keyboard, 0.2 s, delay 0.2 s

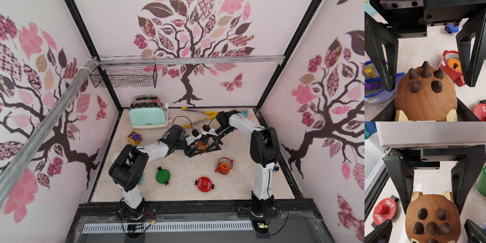R 125 738 447, -76 54 -36, -26 25 93, 94. L 88 754 439, 88 45 11, 22 -18 -96, 64. Camera 879, -1 76 65, 100 1 0

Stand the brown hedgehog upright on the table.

L> x41
